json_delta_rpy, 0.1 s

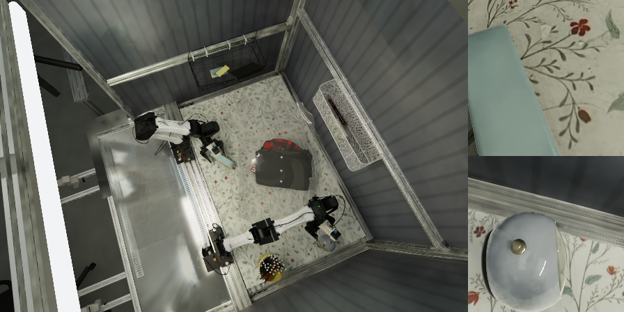R 492 -428 148, 13 -72 -68, -97 -23 7, 88. L 155 159 47, 18 -74 -64, -97 -24 0, 89. Camera 103 -252 1375, 11 27 -96, 93 -37 0

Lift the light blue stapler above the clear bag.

{"left": {"grip": 0.52}}
